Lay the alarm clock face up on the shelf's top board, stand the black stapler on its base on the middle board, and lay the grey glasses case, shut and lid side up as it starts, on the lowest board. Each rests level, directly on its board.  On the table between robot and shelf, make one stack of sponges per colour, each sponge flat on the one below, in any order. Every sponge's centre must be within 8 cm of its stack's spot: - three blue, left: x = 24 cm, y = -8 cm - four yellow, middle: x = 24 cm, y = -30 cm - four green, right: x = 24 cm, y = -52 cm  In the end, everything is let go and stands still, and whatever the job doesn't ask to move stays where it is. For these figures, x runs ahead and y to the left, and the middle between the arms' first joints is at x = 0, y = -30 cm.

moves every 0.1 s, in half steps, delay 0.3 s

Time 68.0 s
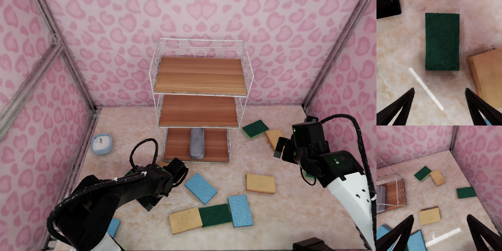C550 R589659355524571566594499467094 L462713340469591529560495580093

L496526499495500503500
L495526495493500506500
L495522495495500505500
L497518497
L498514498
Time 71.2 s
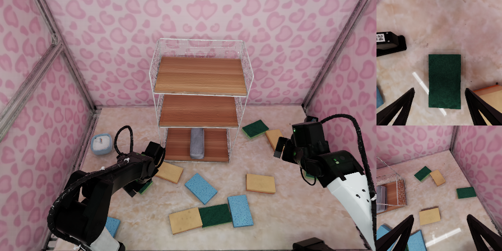C550 R589659355524571566594499467094 L444712352465590525560501580094

L503512520505502495500
L504510516505502495500
L502516510
L502512508
L501512506499502496500
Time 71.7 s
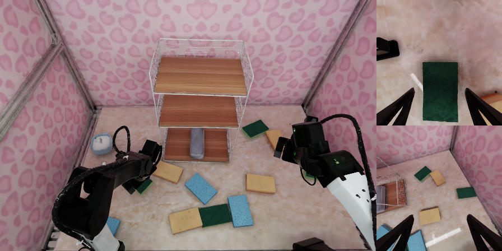C550 R589659355524571566594499467094 L443714356466590528561499580094

L501510504
L500514502497502497500
L500512500
L503508503
L503502505
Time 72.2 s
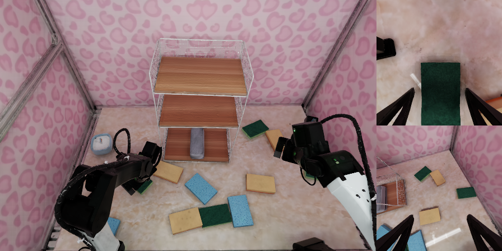C550 R589659355524571566594499467094 L442717356466590527561499580094

L503500505
L504500507
L503500505
L503500505
L503500503
hold
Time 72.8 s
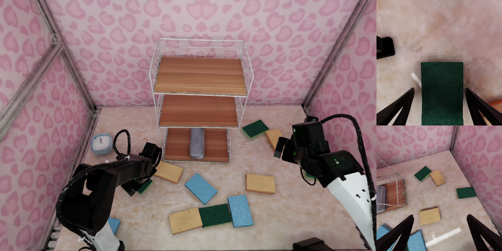C550 R589659355524571566594499467094 L442718356466590526561500579094

hold
hold
hold
L498498500500500502460
L500498500500500502460
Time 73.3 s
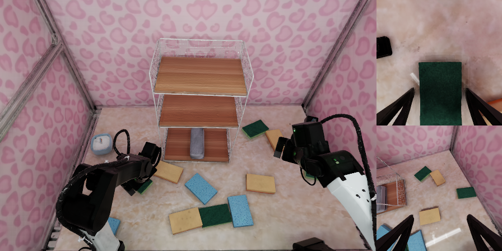C550 R589659355524571566594499467094 L443719356468591526561499579094

L500498500500500502460
L498498500500500502460
L498498500500500502460
L500498500500500502460
L500498500500500502460
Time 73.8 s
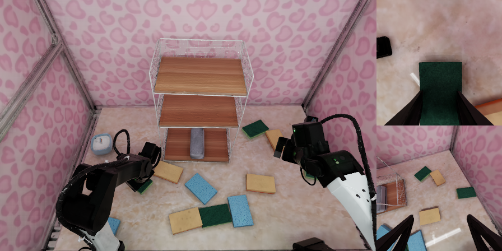C550 R589659355524571566594499467094 L443719356468591527561499579055

L498480492497500503490
L498462484495500503490
L520446481495506503490
L541432480498512502490
L566434483502518500490
L576444481504522499490
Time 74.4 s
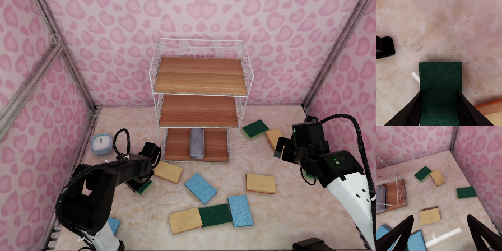C550 R589659355524571566594499467094 L442717355467591524562502579055

L567458480504518499490
L570464482504518499490
L573462485506520499490
L570464490505518497490
L572466490505520497490
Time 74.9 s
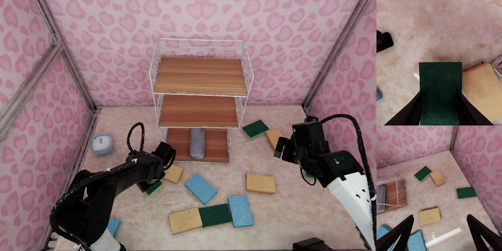C550 R589659355524571566594499467094 L456710351470591528573503568055

L575470487505520497490
L565476487503516497490
L571480486504518499490
L573486485502520500490
L559490489500516502490
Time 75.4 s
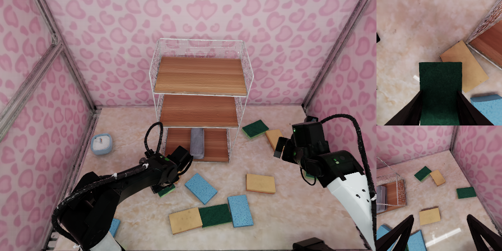C550 R589659355524571566594499467094 L471705348477591534583500555055

L567490487500518500490
L571488488500520500490
L557490489502514500490
L564492485500518500490
L568492484500520500490
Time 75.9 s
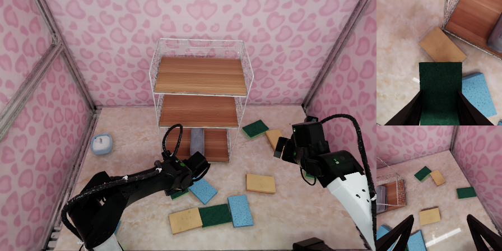C550 R589659355524571566594499467094 L485704345482591538590500543055

L581492486500524500490
L588492480500526500490
L584492481500526502490
L580492482498526502490
L576492481498526502490
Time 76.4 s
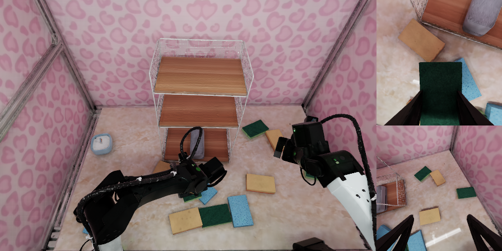C550 R589659355524571566594499467094 L499703342488591540595499530055

L574492481498526502490
L573492479498524502490
L573494479498524502490
L571494480498524500490
L569496478498524500490
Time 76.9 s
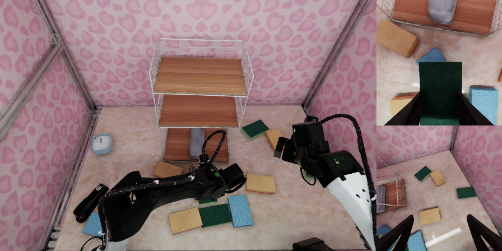C550 R589659355524571566594499467094 L515702339494591542599499514055

L567496479496524501490
L567498479496524501490
L566500477496522501490
L564502477496522501490
L564504475496522501490
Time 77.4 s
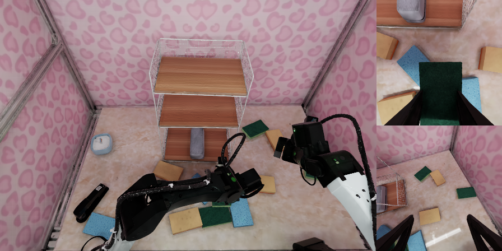C550 R589659355524571566594499467094 L529701336501590543600499500055

L563504477496522501490
L560506476496522501490
L559508478496522501490
L556508477496522501490
L556510477496520501490
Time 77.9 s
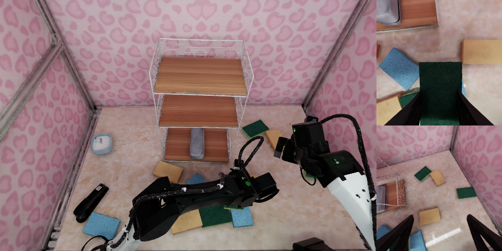C550 R589659355524571566594499467094 L541701334506590543599499488055

L554512477496520501490
L554512475496520501490
L550514476496520501490
L550514476496520501490
L548514479496520501490
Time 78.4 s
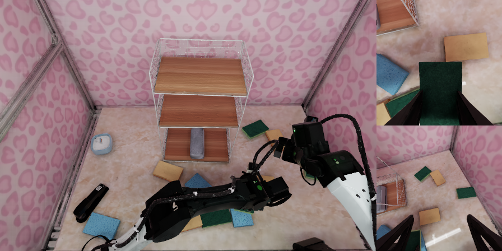C550 R589659355524571566594499467094 L551703332510590543597500477055

L548516479496518501490
L546516477494518501490
L544518478494518501490
L542518476496518501490
L540518477496518501490
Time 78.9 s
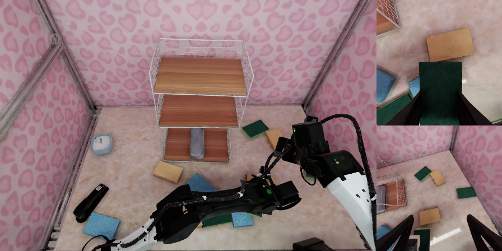C550 R589659355524571566594499467094 L560705330514590541595500467055

L540520477496516499490
L542520478496516499490
L541520480496514499490
L541522480497514497490
L537524481497514497490
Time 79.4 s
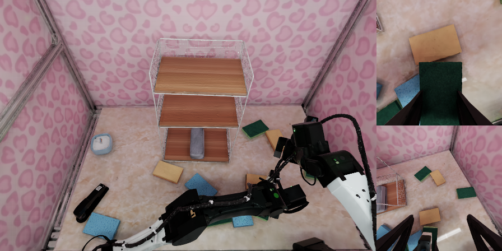C550 R589659355524571566594499467094 L567708328517590540591500460055

L535524482497512497490
L536516486496510493490
L530516487496508493490
L524516486496506493490
L524520488498506492490
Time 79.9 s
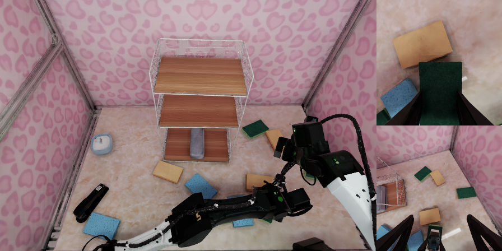C550 R589659355524571566594499467094 L572713326519590539589501454055

L518526488497504497490
L511530485
L509528484496504501490
L509524486
L509520486
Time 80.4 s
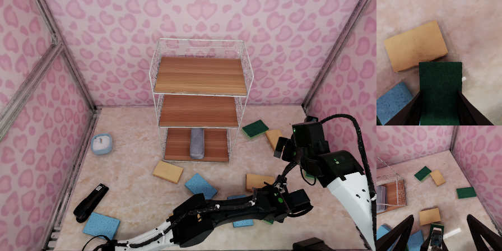C550 R589659355524571566594499467094 L573714326521590538588499453055

L509518488
L509516488
L509516488
L509516488
L509516488
L508516488
L504512491
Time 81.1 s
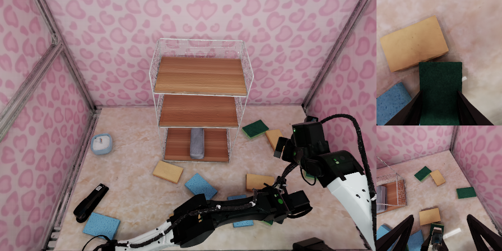C550 R589659355524571566594499467094 L573716326520590538588500453055

L503506495
hold
hold
hold
hold
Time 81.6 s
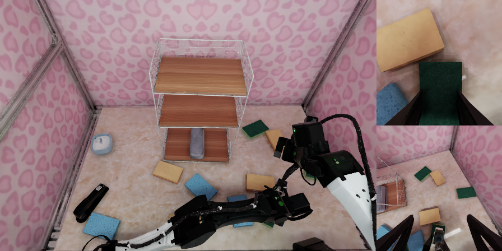C550 R589659355524571566594499467094 L574718324521591537588499452055

hold
L500496502
L500496502
hold
hold
L500496502
hold
L500496502
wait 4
L500494500500500500540
L500492500500500500540
R508508500498508502500 L496486499500500502533
R516514500497516505500 L489484498
R529526502493526506500 L483478498499498506500
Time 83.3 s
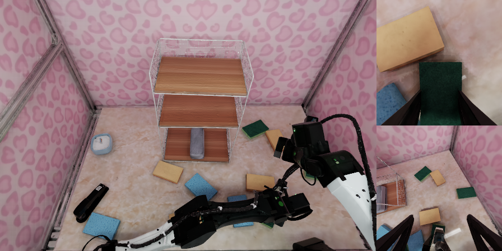C550 R589659355524571566594499467094 L575718324521591536587499451076

R539536501489534507500 L481470498500496508500
R552544502487540507500 L480462503501492506500
R558548501485544507500 L479464505501490504500
R560548501486546509500 L467482508502484508500
R557548499486546509500 L461480509502482510500
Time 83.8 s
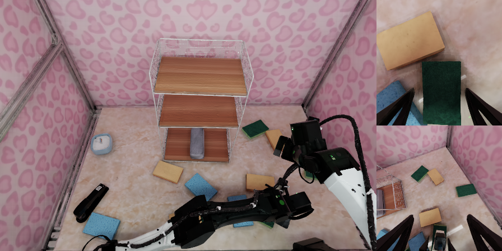C550 R591662356527574562591501458094 L574714324521591536587499452093

R555546500486546509500 L463474510504480507500
R555542498488546509500 L464472514505478505500
R555542498488544511500 L464474514505478505500
R554542496488544511500 L460474515505478505500
R552540494488542511500 L460470515505478505500
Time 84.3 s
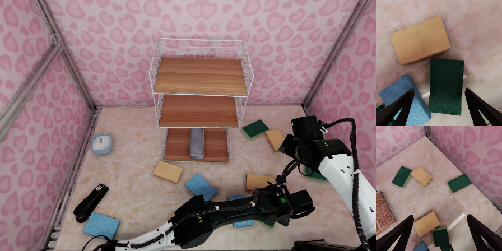C550 R600672358537581547577502436094 L571712324516591537590501457093

R546542496489540513500 L461468517505476505500
R542542495489538513500 L459466520505476505500
R539542493489538515500 L460464522505476503500
R537542493489536515500 L458468522505478503500
R535542492489536517500 L458470522505478505500
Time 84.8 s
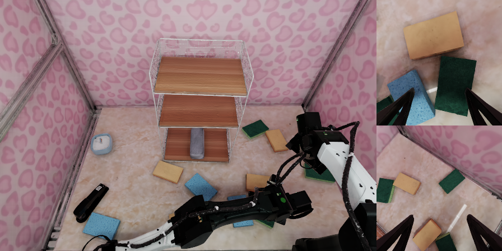C550 R610679360542585532558502419094 L567712325510592539594505466093

R535542492489534517500 L457468520505478505500
R533542490489534517500 L459462520507478503500
R530540489489532517500 L461460519507478503500
R528540489489532517500 L461460519507478503500
R528540487491532516500 L459460520507480503500
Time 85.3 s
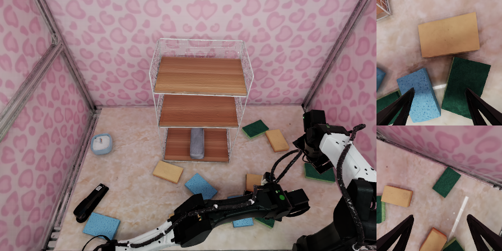C550 R618686361541589520539502408094 L562712327503592540597508475093

R528540487491532516500 L459458520507480503500
R526538488491530516500 L461458519507480503500
R526538488491530516500 L459458518507480503500
R524536488491528516500 L459458518507480503500
R521538485491528516500 L459458518507480503500
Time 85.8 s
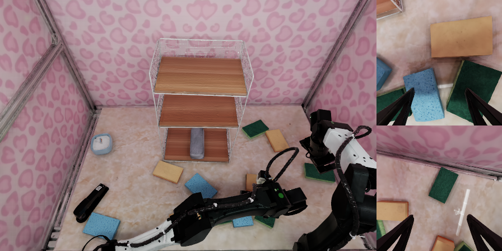C550 R624692363537592511522503402094 L559712328498591541598509484093

R521538485491528516500 L459458518505480505500
R521536485491526516500 L457460518505480505500
R521536485491526516500 L459460518505480505500
R519536485491526516500 L459468518505482505500
R517536484491526516500 L460468515505482505500
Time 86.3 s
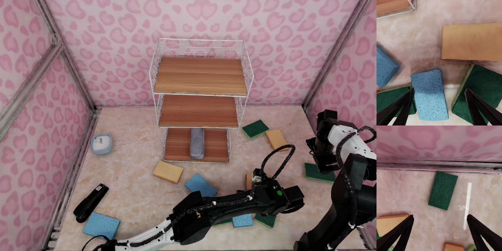C550 R630697364533594505506504400094 L555710330493591541599511492093

R514534482491524516500 L462468515505482505500
R508528480491518514500 L466468512505486505500
R508526480491516512500 L468468513505486505500
R506524480491516512500 L470468513505488505500
R508526482491516512500 L469470515505488505500
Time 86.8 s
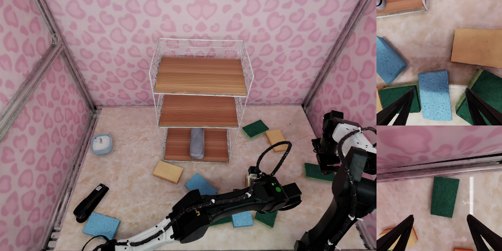C550 R635702366528596502492505400094 L552710331489591540599512500093

R503524479490512510500 L470478513505490505500
R503524477490512510500 L470480513505490505500
R505522478490512510500 L472480513505490505500
R510524479490512510500 L474476512505490503500
R507524478490510510500 L474474514505492503500
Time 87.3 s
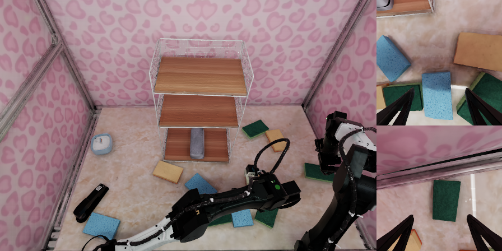C550 R637704366525597501485505401094 L550709332487591540599512504093

R500520475490508509500 L476474512505492505500
R495516477490506509500 L476474510505494505500
R495516479490504509500 L478474509505494505500
R495516479490504509500 L478478509505494505500
R495516479490504509500 L479478507503496503500
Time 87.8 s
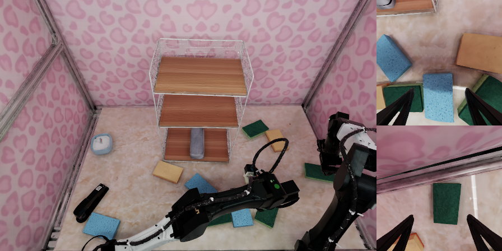C550 R639705367524597501481505402094 L550709332486591539599513506093

R495514479489504507500 L485480506
R496508484493502506500 L493482504
R498502492 L498488500
hold
hold
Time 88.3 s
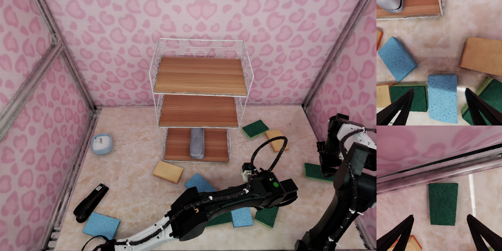C550 R639707365521598497479501402094 L547707334483590540599515509093

hold
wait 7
R500508502 L506510501502500498494
R501518504503500497500 L508518500501500496494
R501526506 L511524502
R501532504 L511526504
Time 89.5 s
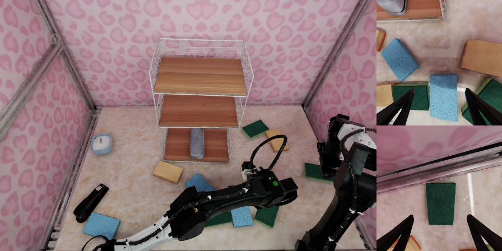C550 R638707364520598496479500402094 L547706334483590541599514509093

R498534502 L513526503503500495500
R498536498 L506530501
R495536495 L506526501
R495536495 L507520503
R495526495 L509510504
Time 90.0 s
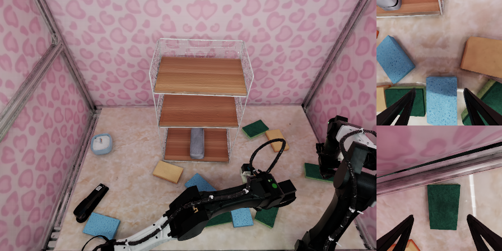C550 R639710365521598497479502402094 L547711334484590541599514509088

R497524495 L507510503
R497524495 L505510503
R494526493 L502510502
R493528489 L500512500500498500500
R493528487494500501500 L498512500500500502500
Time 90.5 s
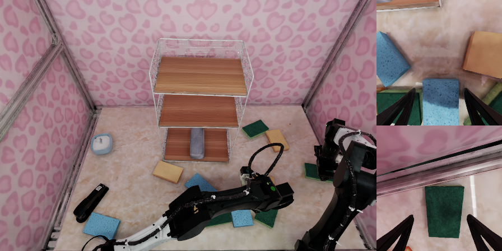C550 R639714365521598497479502402094 L547715334484590541599513509088

R493524485 L498512498
R493520489 L498512498
R493514489 L498510498
R494510491 L500504500
R493510489
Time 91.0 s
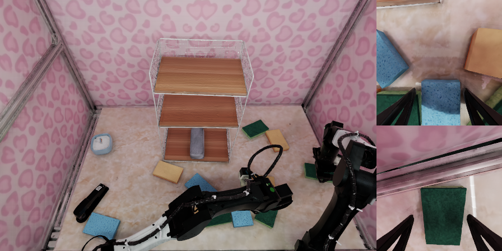C550 R639717364520598496479501402094 L547717334484590541599514509088

R494510491
R494510491
R496508491
R499504494
hold
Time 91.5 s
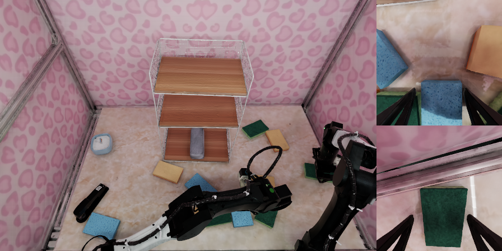C550 R639718364520598496479501402094 L546717334483590541599514509088

hold
hold
R502498500500500500460 L500500502500498500460
R502498500500500500460 L500500500500498500460
R500498500500500500460 L500500500500500500460
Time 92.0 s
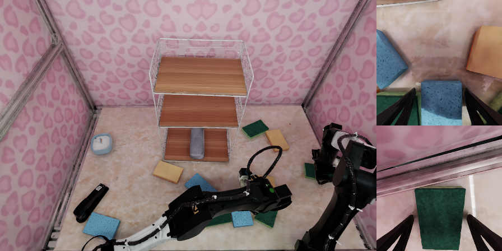C550 R638719363520598496479500402094 L546717334483590541599514509088

R500498500500498500460 L502500500500500500460
R500498500500500500460 L500500500498500500460
R500498500500500500460 L497506497497500503475
R500498500500500500460 L495512495495500505500
L499512494
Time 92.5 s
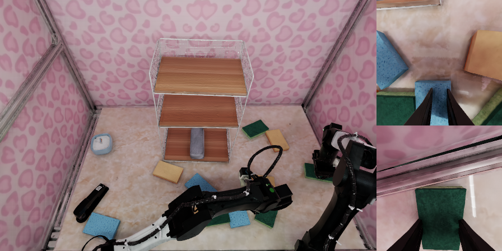C550 R638719363520598496479500402054 L547716334485589543599513510014

L499514496
L499518496
R497482497498498500490 L493510495
R494466493496496501490 L489496496497500507500
R488452492498490500490 L495474503500500500500
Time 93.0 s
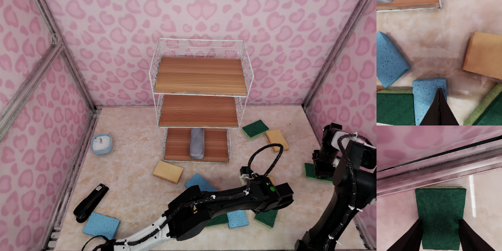C550 R638719363520598496479500402054 L547715334485590542599513509000

R487440499503486497490 L502458510504500491500
R477440497507478496490 L476454514504500491500
R464444494509470496490 L451446517504498491500
R448462481505466497490 L431436522504496489500
R446474478504464499490 L433432530507496486500
